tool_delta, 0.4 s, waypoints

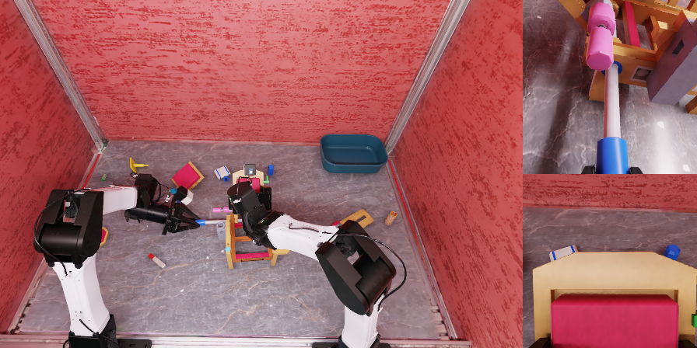R -21 736 538, -9 44 89, 100 2 9, 70. L -182 814 466, 92 40 -3, 7 -24 -97, 18. Camera 872, 2 78 63, 100 -2 0

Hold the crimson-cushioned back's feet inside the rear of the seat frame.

R496503500498498498489 L500500500500500500485
